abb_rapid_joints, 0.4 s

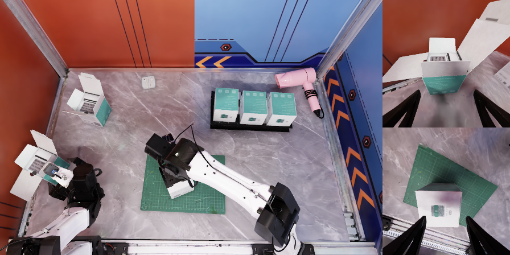R joints 56 115 106 -74 4 32, 239 29 133, 13 4 -99, 41 -91 2, 71. L joints 2 73 11 30 -54 -30, 253 446 90, 48 82 -31, 87 -49 6, 93. Camera 6 -14 950, 44 1 -90, 1 -100 -1
T_ROB_R: MoveAbsJ [56.3,115.5,105.6,-73.7,4.4,31.7], vmax, fine, tool0;
T_ROB_R: g_MoveTo 71.2;
T_ROB_L: MoveAbsJ [1.6,72.8,11.2,30.0,-54.1,-29.8], vmax, fine, tool0;
T_ROB_L: g_MoveTo 93.2;

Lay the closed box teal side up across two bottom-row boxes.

T_ROB_R: MoveAbsJ [55.8,120.7,113.7,-81.3,0.8,31.9], vmax, fine, tool0;
T_ROB_R: g_MoveTo 93.6;
T_ROB_L: g_MoveTo 93.6;
